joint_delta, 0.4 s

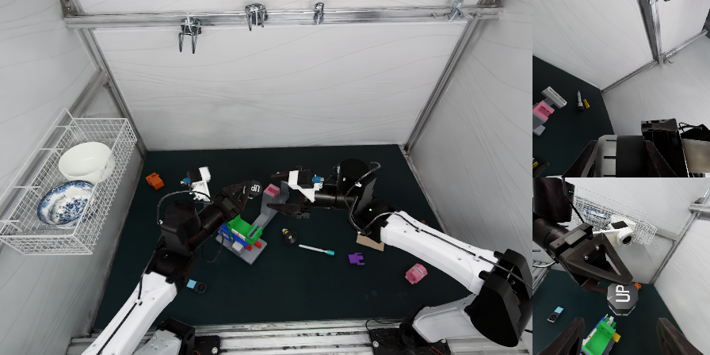R joints 38 81 63 15 -40 -22, 275 49 341, 20 98 -6, 93 -17 34, 66. L joints -23 51 40 13 20 -58, 292 123 333, 74 -67 1, -36 -39 85, 43. Camera -129 82 875, 64 -2 -77, -4 -100 -1

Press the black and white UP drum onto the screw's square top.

R515525520502517501499 L500500500500500500488
